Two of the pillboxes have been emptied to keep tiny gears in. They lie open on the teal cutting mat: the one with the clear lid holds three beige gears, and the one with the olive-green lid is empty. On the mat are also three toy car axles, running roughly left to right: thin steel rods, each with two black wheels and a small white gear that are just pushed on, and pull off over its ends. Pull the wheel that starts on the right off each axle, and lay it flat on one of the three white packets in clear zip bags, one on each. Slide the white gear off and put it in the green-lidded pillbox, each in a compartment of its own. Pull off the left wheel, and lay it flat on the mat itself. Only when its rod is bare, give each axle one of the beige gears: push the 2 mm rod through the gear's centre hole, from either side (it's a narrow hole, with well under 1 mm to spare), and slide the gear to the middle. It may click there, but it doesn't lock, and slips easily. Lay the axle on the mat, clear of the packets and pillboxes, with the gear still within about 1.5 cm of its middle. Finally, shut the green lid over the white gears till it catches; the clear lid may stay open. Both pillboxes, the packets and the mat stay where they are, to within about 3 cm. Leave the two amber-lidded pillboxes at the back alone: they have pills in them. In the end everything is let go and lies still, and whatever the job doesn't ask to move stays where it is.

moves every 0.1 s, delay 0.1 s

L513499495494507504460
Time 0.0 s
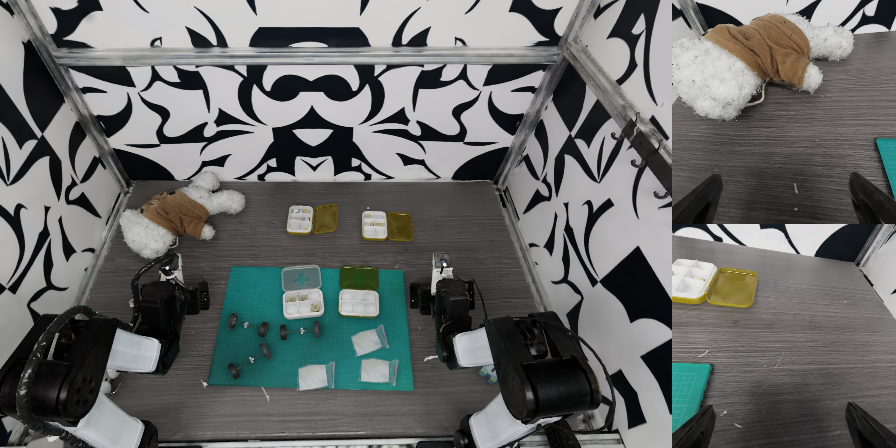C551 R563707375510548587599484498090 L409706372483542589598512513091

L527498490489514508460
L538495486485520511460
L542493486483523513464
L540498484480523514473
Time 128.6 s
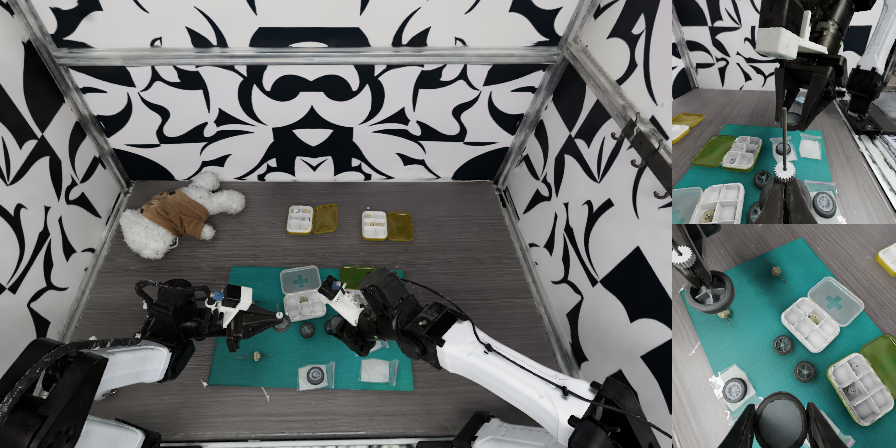C551 R503687335442574533551501586034 L475679335599507510510499400001

R541543477503502503500
R540543476503502502500
R533542479503501502500
R527541482
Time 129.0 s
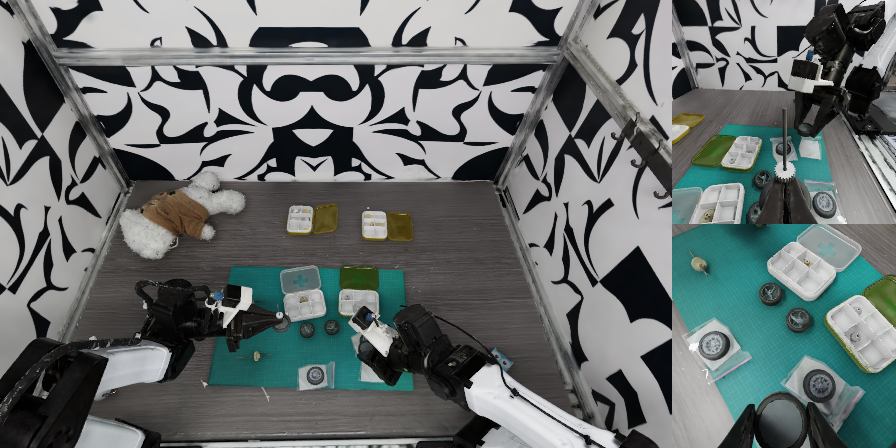C551 R518702328443573538557501582034 L475679335599507510510499400001

R514533489502498501500
R505526493502496501500
R498519497503496502500
R497519498503496502500
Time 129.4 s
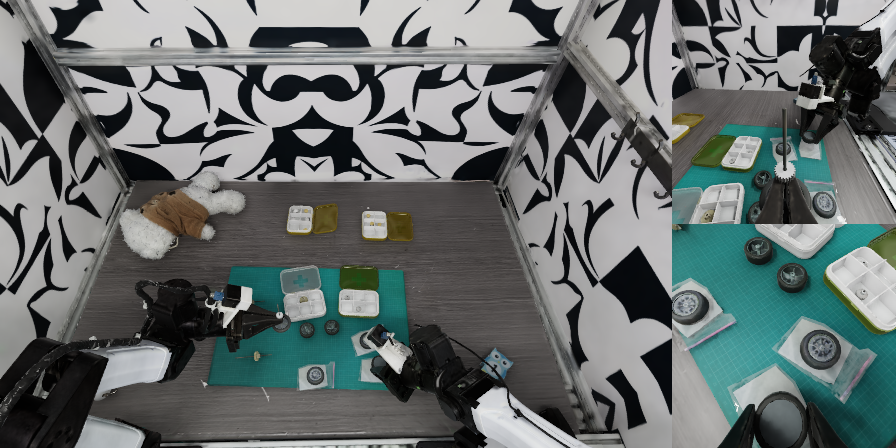C551 R524712325444573540559500581034 L475679335599507510510499400001

R498514496502496502500
R498506497502497502500
R498501497502497502500
R499501497502497501500
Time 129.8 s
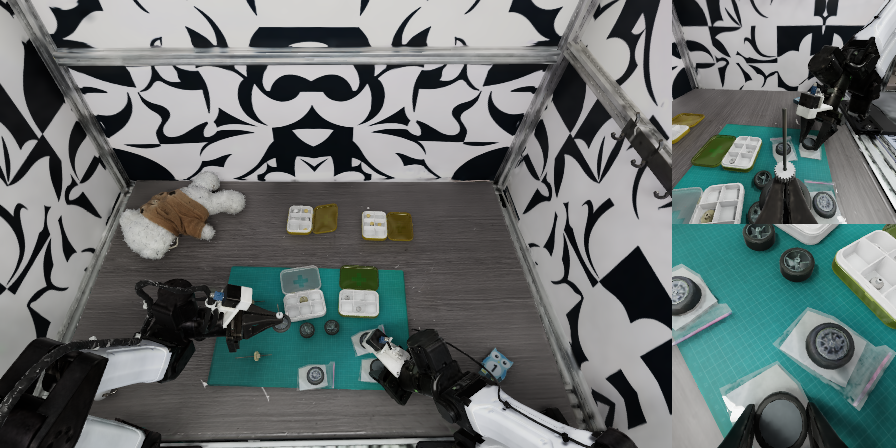C551 R524716325443572540558501582034 L475679335599507510510499400001

R500503495500497501500
R500504494
R501504494
R501504495
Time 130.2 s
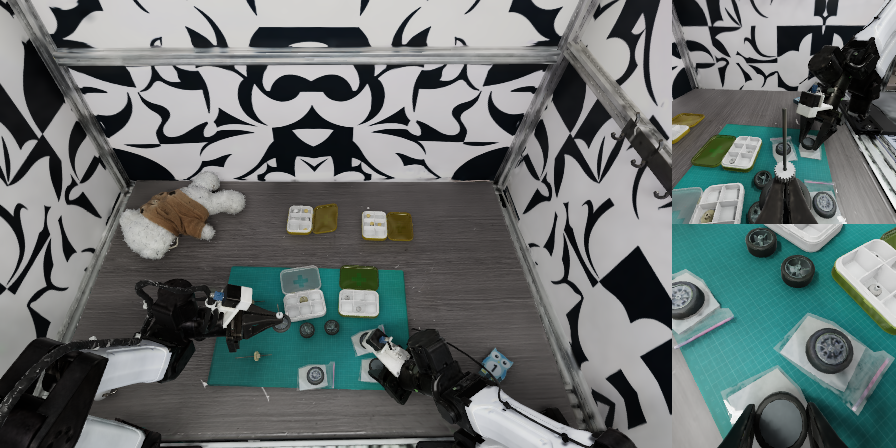C551 R523716325442571540557501582034 L475679335599507510510499400001

R501502497
hold
hold
hold
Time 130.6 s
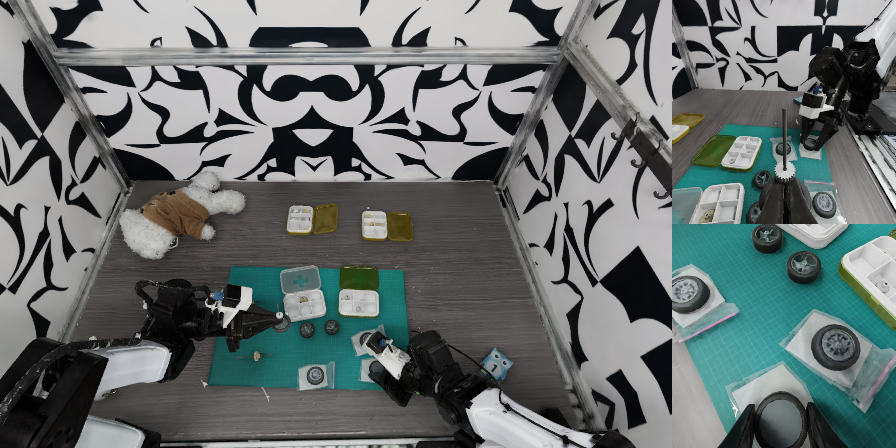C551 R523717324441571539555501583034 L475679335599507510510499400001

R500500500500500499517
R500499500500500499517
R498483501500500500511
R497467503
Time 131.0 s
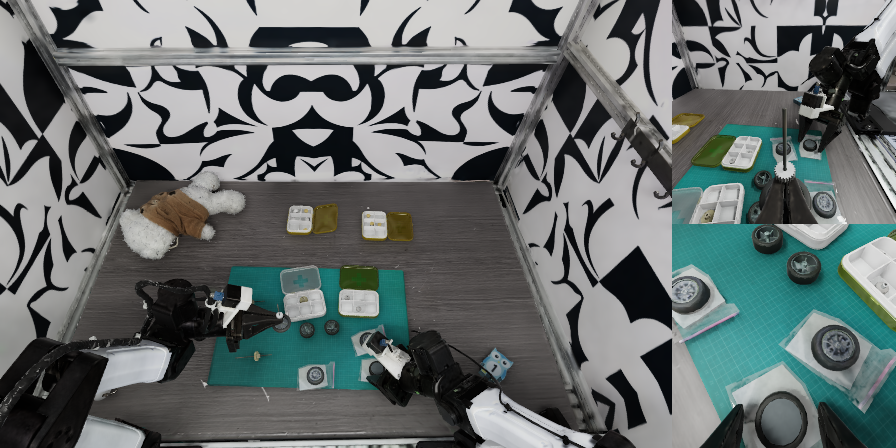C551 R524716324441571539555501583050 L475679335599507510510499400001

R482452512501498501500
R469447519500495501500
R461452521498494501500
R460456523497494500500
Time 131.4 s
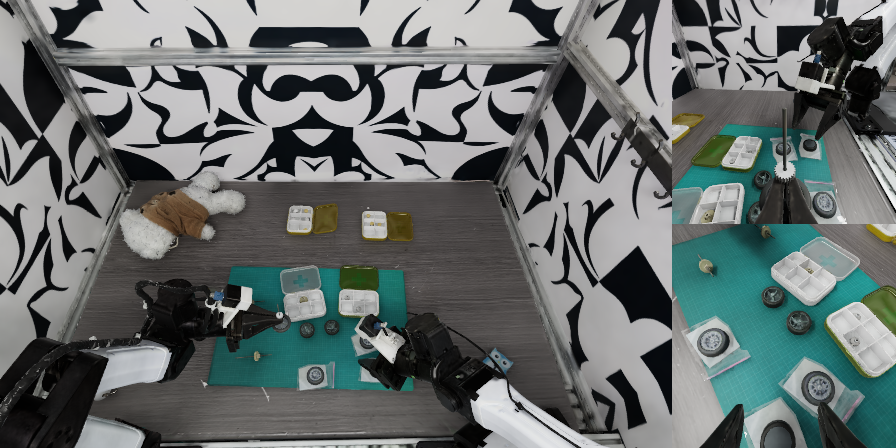C551 R516700329437567539551498586050 L475679335599507510510499400001

R459453524498495502500
R457448525499495503500
R454448521499494503500
R452452515499493503500
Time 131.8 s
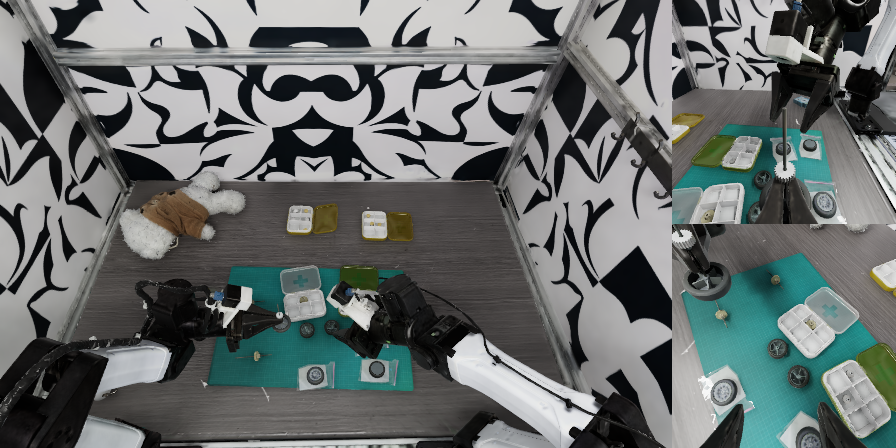C551 R502685338433565535545498589050 L475679335599507510510499400001

R449465495498493503500
R447478477497494503500
R453492476497496501500
R460498488
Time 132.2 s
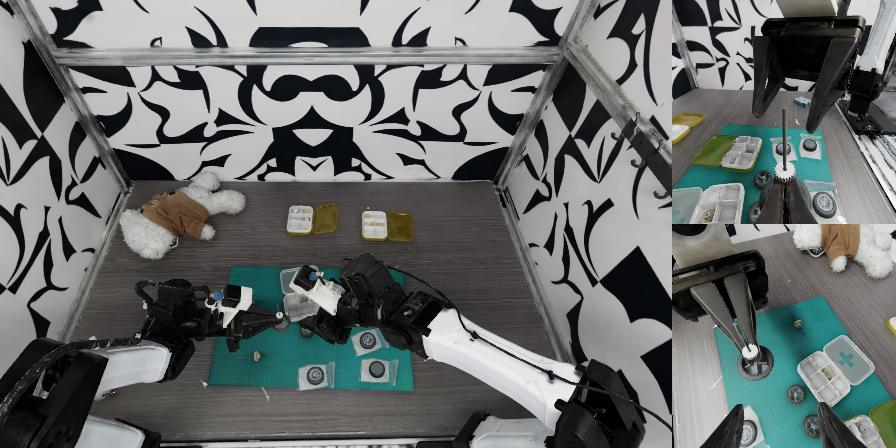C551 R485674335426562526533499594050 L475679335599507510510499400001

R468499507499505500500
R471497516500506502500
R479493515501506503500
R486491511502504503500
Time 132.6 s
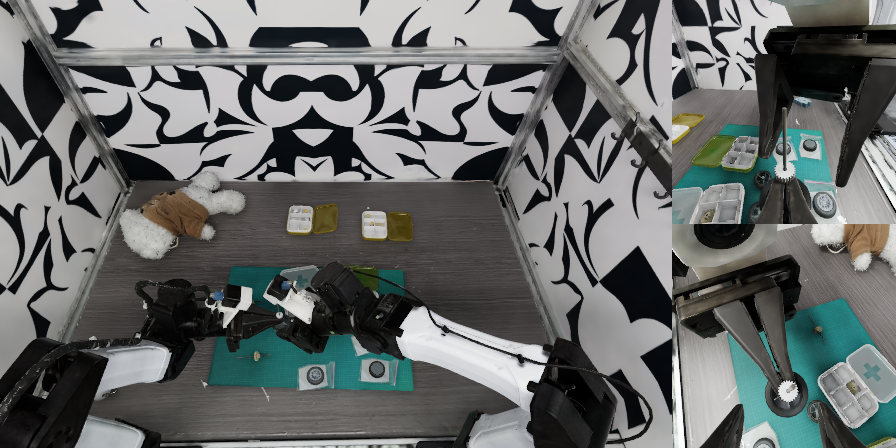C551 R476677333428565524532501595050 L475679335599507510510499400001

R491489508502504503500
R492488507502503503500
R493489506502503503500
R493490506502503502500
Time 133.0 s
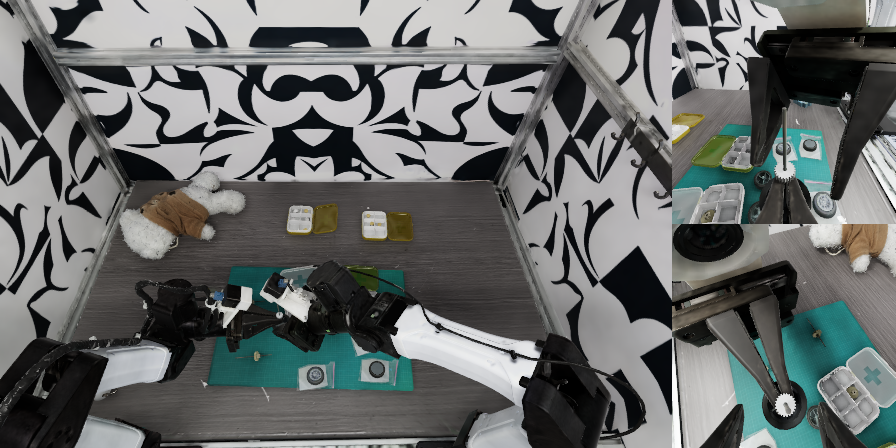C551 R475677334427564524533501594050 L475679335599507510510499400001

R494492505501503502500
R496496504
R499500502
hold
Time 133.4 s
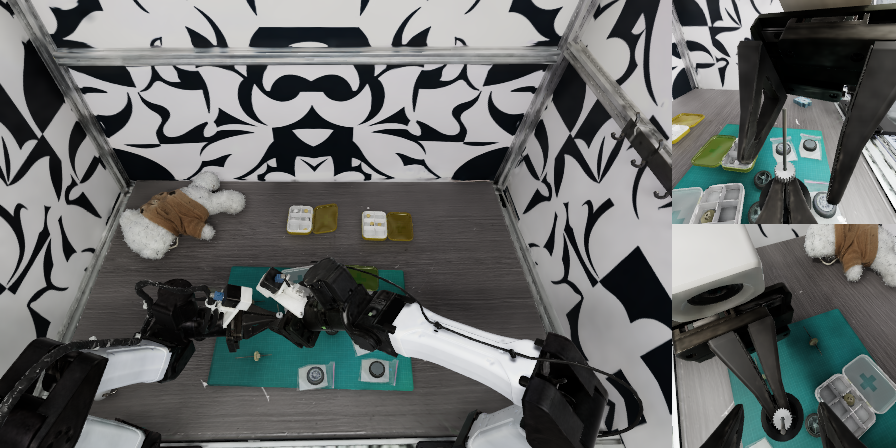C551 R473675335427562527535501594050 L475679335599507510510499400001

hold
hold
hold
R500500499500499500460
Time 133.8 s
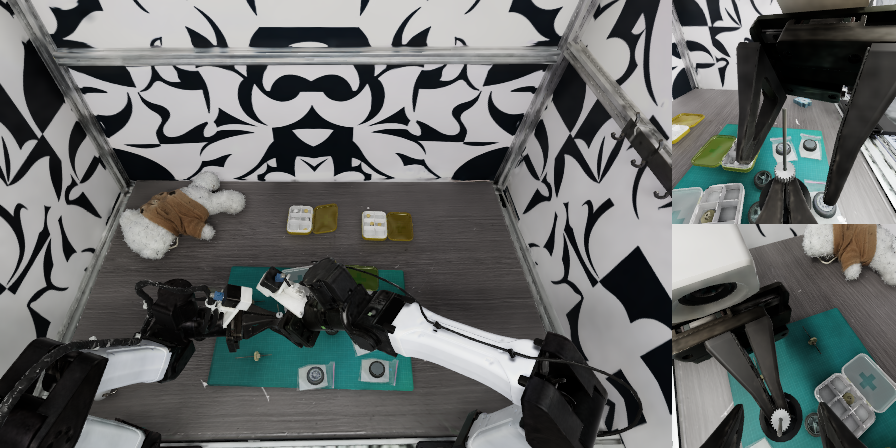C551 R473675335427563527536501593050 L475679335599507510510499400001

R500500499500499500460
R500500499500499500476
R501501500500500499494
hold
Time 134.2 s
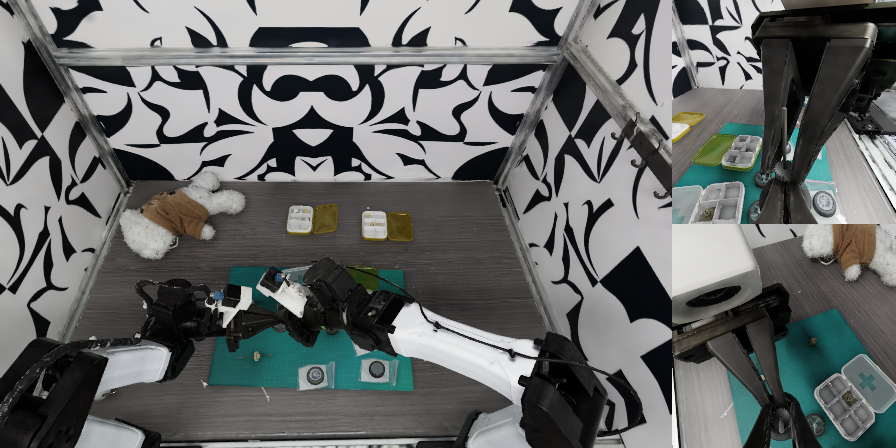C551 R473675335427562527536501593011 L474679335599508510510498401001

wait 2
R501491500
R501482500
R501473500
R501470500
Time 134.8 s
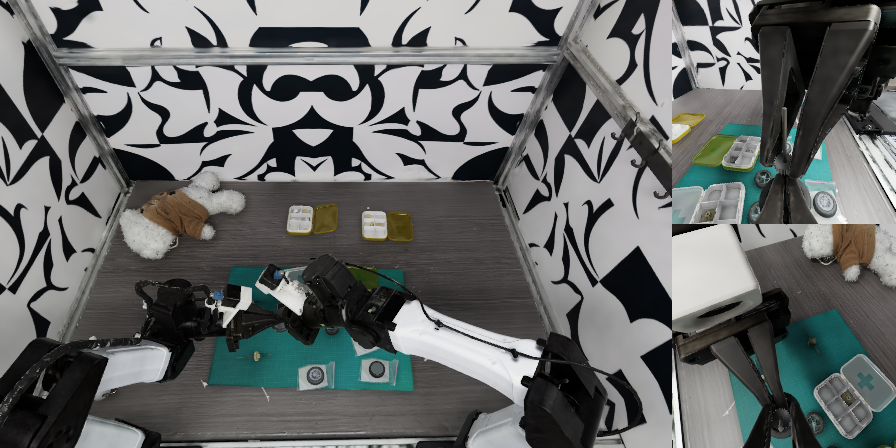C551 R473672336427563527536501593011 L475679335599507510510499401001

R502468499
R502467499
R517471494
R532477490501501501490
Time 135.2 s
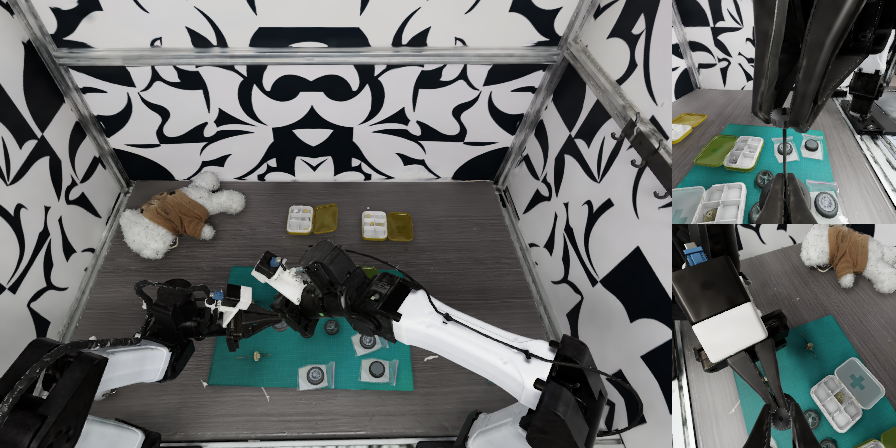C551 R473663336428564527536502593011 L474679335599507511511499401001

R545499496501503500490
R551521505500504499490
R545550517498505496490
R535562525498504496490
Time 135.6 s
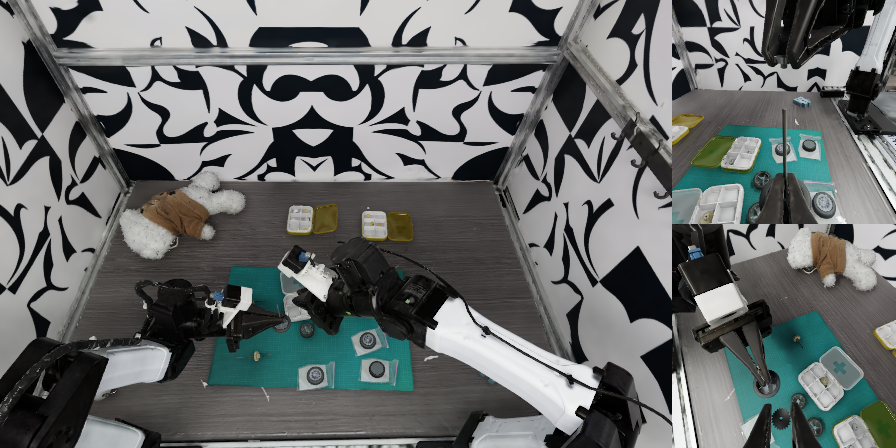C551 R486662337429563532542501591011 L475679335599507509509499400001

R528560529500504499490
R524556532501503501490
R523554534502503501490
R522553535503503501490
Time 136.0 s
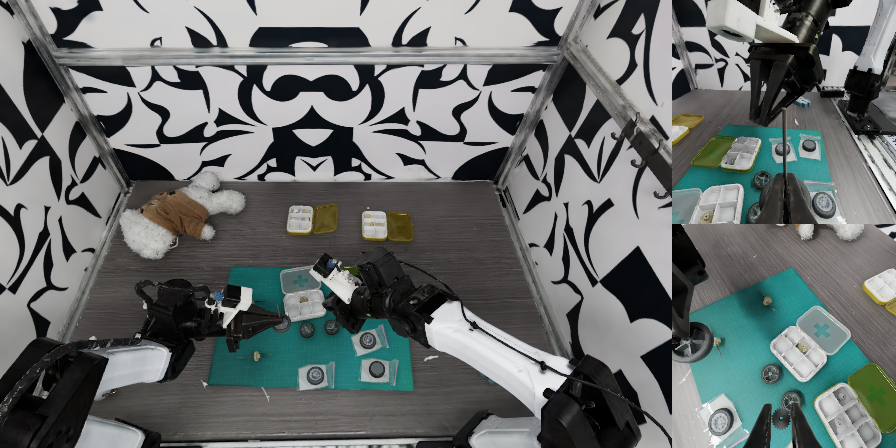C551 R498683347436569535550502586011 L475679335599507509509499400001

R522552534504503502490
R522551533504503502490
R515542524505501502490
R508532517505499502490
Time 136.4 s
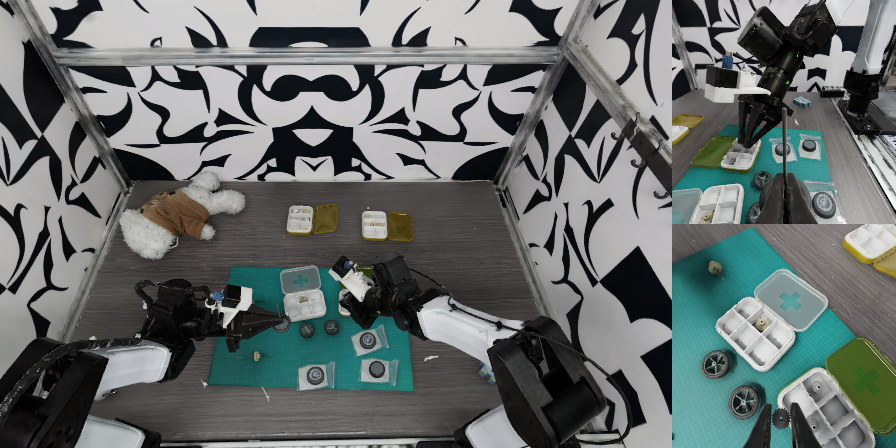C551 R507703358441571539557503582011 L475679335599507509509499400001

R500521507506497503490
R498517503505497503490
R498512498503497503490
R499507497502497502490
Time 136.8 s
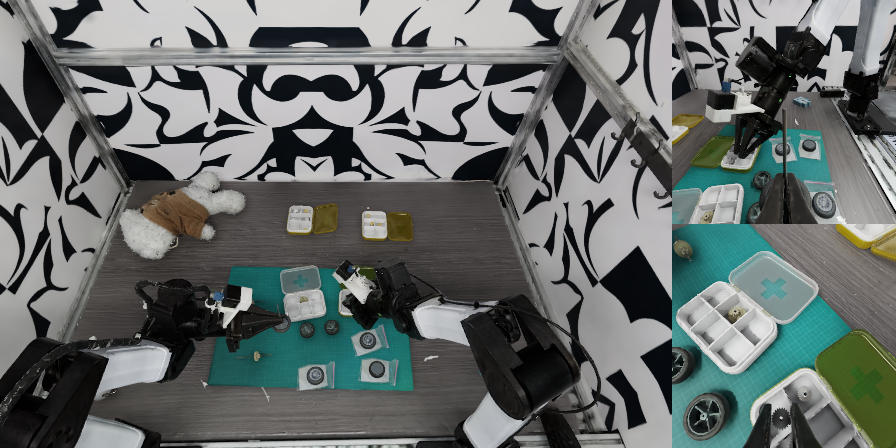C551 R507711362441569541558500582011 L475679335599507509509499400001

R500503496501498502490
R501503495
R502505493
R502506493
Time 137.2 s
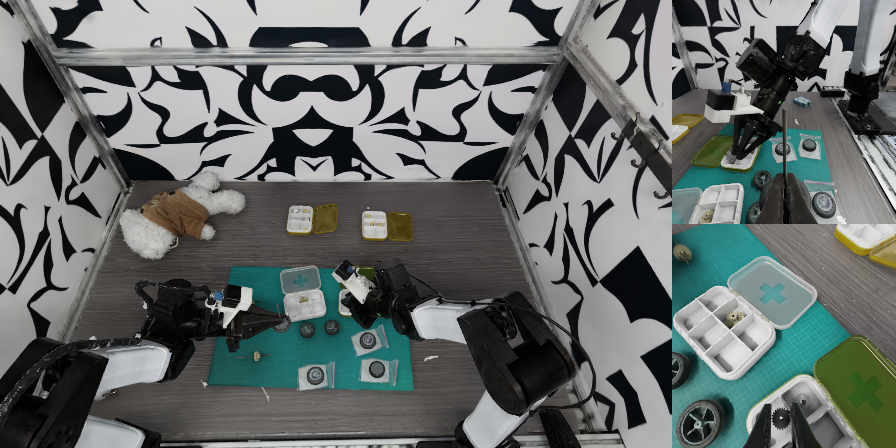C551 R507711363440567543557499582011 L475679335599507509510499400001

R502505494
R501502497
R501501498
hold
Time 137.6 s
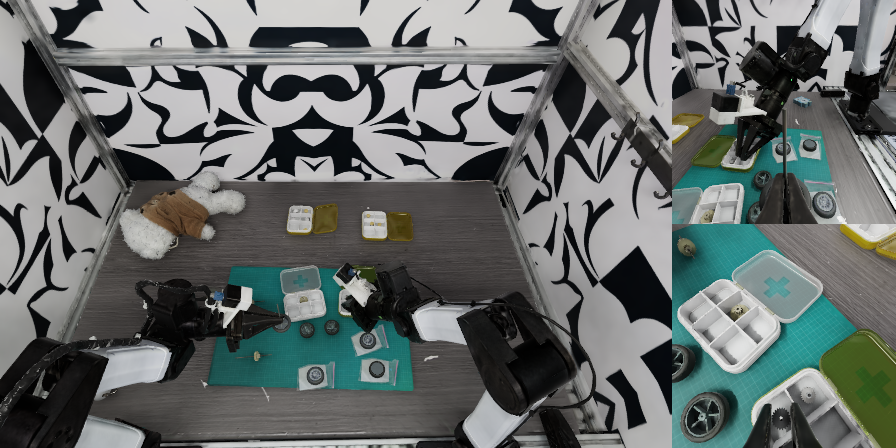C551 R507712361439568541556501583011 L475679335599507510510499400001

hold
hold
hold
R500499500500500500540
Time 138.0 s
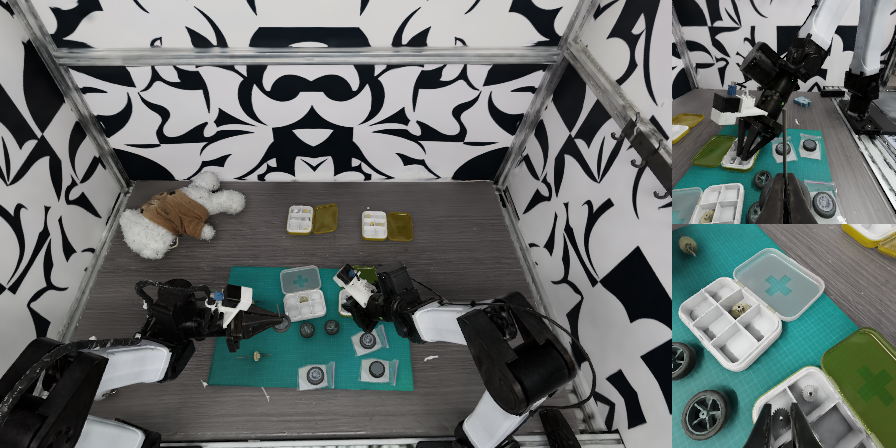C551 R507712361439568541556501583011 L475679335599507510510499400001

R500499500500500500540
R497485496500499500533
R493471493500498501500
R481461480501495502500
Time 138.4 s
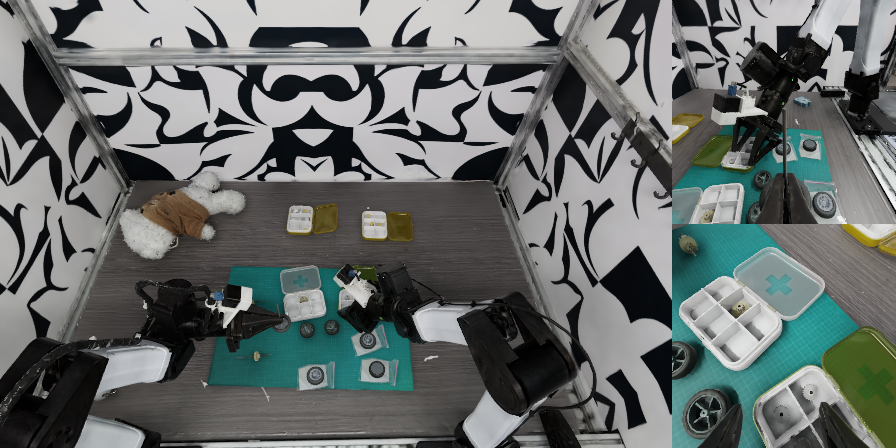C551 R508712360439568540556501583053 L475679335599507510510499400001

R469455470503493504500
R461458460502491505500
R463464458500492504500
R467467459499494503500
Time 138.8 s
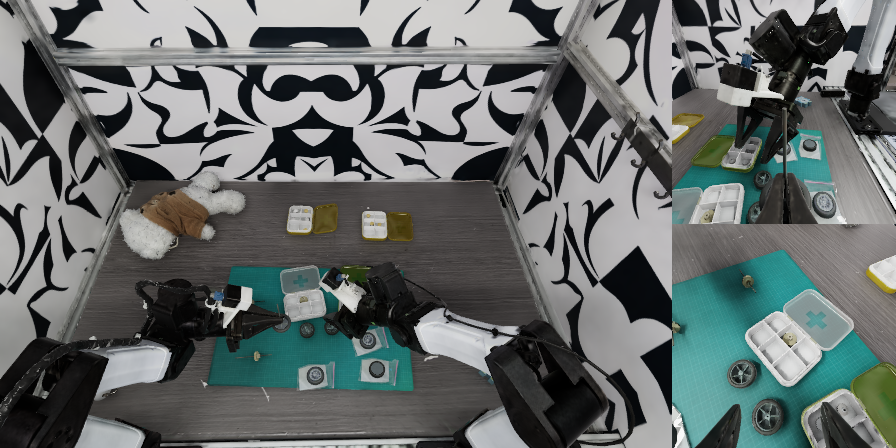C551 R498699350431563536545499589054 L475679335599507510510499400001

R469468460499495503500
R467467466500497504500
R466465473500498504500
R468471488500500503500
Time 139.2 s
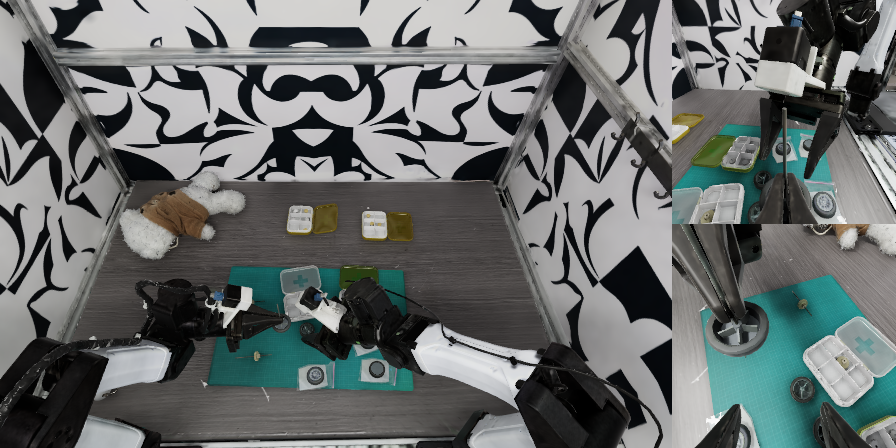C551 R486691335425560527534500594054 L475679335599507510510499400001

R470478500500502502500
R473487510500504501500
R475496512499505500500
R483496510499505500500
